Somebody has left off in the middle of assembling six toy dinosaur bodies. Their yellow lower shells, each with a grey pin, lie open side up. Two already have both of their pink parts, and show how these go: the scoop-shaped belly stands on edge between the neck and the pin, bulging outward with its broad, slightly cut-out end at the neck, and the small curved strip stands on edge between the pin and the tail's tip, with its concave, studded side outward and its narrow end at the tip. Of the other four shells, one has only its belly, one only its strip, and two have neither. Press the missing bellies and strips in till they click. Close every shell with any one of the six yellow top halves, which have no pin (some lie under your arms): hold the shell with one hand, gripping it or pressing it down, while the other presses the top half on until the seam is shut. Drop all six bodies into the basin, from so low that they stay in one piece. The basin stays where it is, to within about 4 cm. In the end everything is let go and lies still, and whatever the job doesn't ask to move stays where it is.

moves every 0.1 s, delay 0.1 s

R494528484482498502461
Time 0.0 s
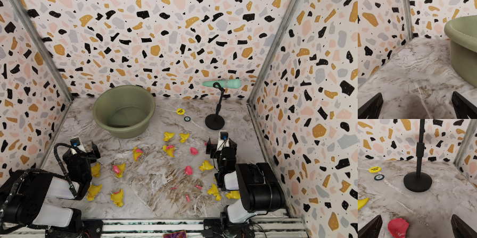C549 R555693386504521598600495497093 L390694375459520589591506541092

R488555468464496505461
R477549455454493508480
R469536448450492510500
R462523444447493509500
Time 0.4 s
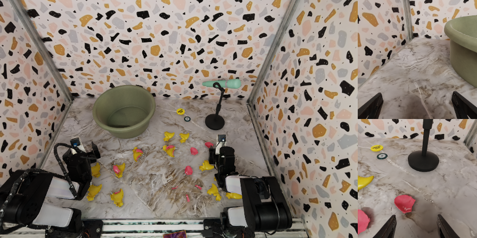C549 R551701379498545589600498503054 L390694375459520589591506541092

R461523437442494506500
R461532430435496501500
R463533425433498497500
R465531430437499491500
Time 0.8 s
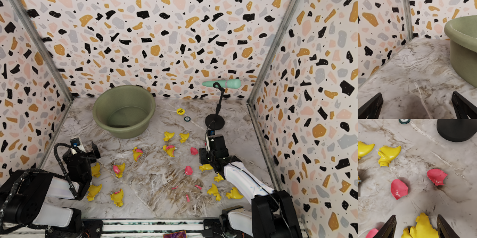C549 R535701369486579559599509512054 L390694375459520589591506541092

R467525436443500487500
R476517450457500487500
R485511462468501489500
R498505471480502492500
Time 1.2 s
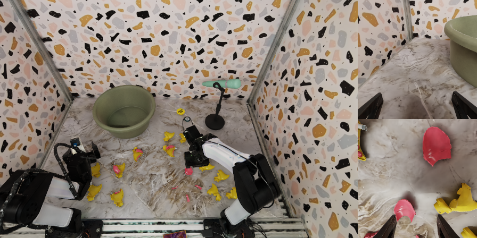C549 R521709357492599514599506514054 L390694375459520589591506541092

R504501479487503494500
R506499483492502496500
R505499487494501497500
R504499490495501497500
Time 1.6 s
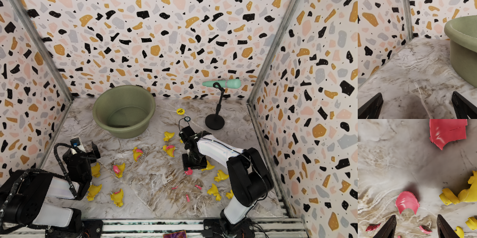C549 R520710353496600505599504512054 L390694375459520589591506541092

R504499490495501497500
R503499492496500498500
R502499495497500498500
R502500497
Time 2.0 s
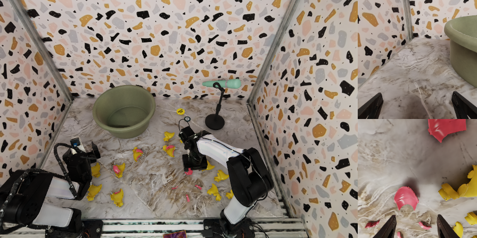C549 R521710352497600502599502512054 L390694375459520589591506541092

hold
hold
hold
hold
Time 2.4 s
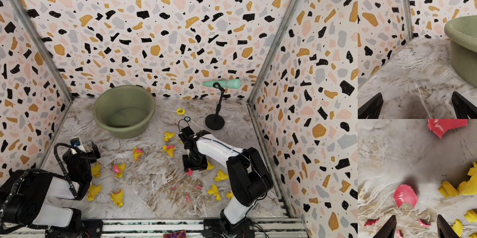C549 R521709351498600500599502512054 L390694375459520589591506541092

hold
R494503505501501501500
R488506510503501502500
R484512511
R482515512503499502500
R487517509502500501500
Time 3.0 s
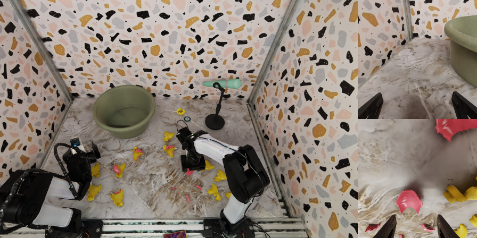C549 R519712352499600500599501512054 L390694375459520589591506541092

R493517507
R497512504501501501500
R499509501
R501508498
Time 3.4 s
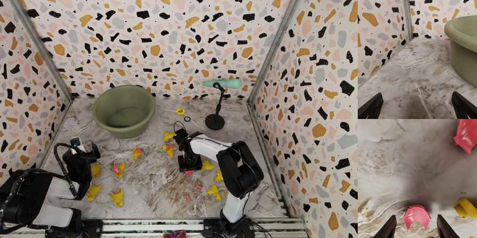C549 R516716354498600500599502512054 L390694375459520589591506541092

R502507497
R502506497
R502505497
R502505497
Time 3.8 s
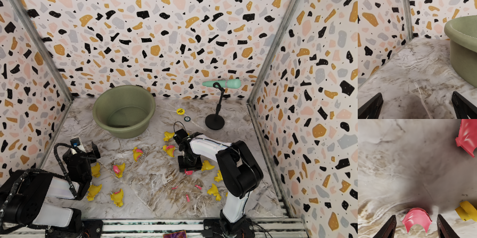C549 R516717354498600501599502512054 L390694375459520589591506541092

R502505497
R502504498
R501502499
hold
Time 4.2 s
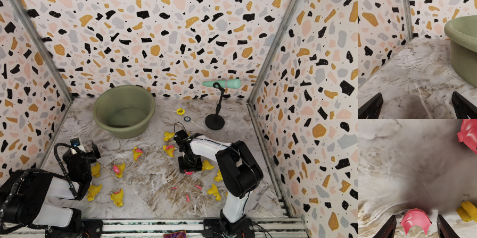C549 R517718353498600500599502512054 L390694375459520589591506541092

hold
hold
hold
R500500500500500500460
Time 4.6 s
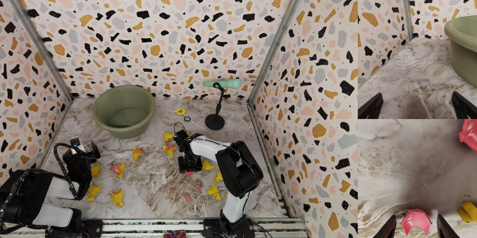C549 R516718353498600500599502512054 L390694375459520589591506541092

R500500500500500500460
R500500500500500500465
R500500500500500500465
R500500500500500500465
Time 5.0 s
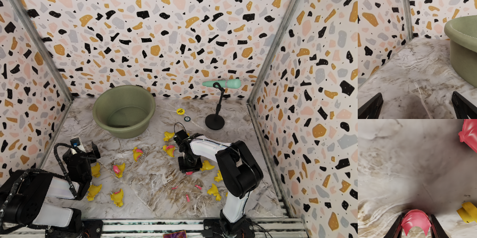C549 R516718353498600500599502512036 L390694375459520589591506541092

R501497497498499499490 L512520490486508503465
R502494493497499499490 L524539479472516507465
R497486492496497502490 L544530469469529510482
R491478493495495506490 L559518464469538512500
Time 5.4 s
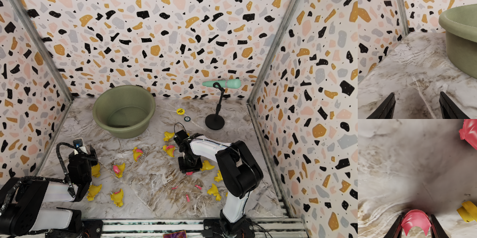C549 R517718352498600499599502512036 L394697372466528590594512532058

R472471494493490516490 L570506460472545512500
R455465496492484525490 L576506458471548514500
R436465494489478536490 L579506457470551516500
R424468492486474543490 L579505454471552517500
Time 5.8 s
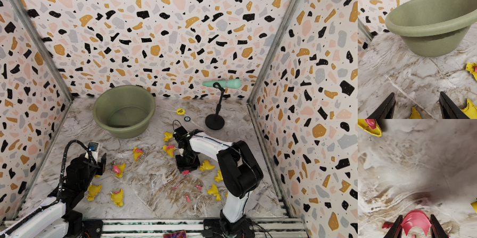C549 R509712351484598492597517518036 L417692362504541591596523486058

R418473489485471548490 L578503453473552517500
R415474486485471551490 L577498454476552516500
R418474486487473550490 L573495462481547513500
R421473489490476549490 L569491469486542509500
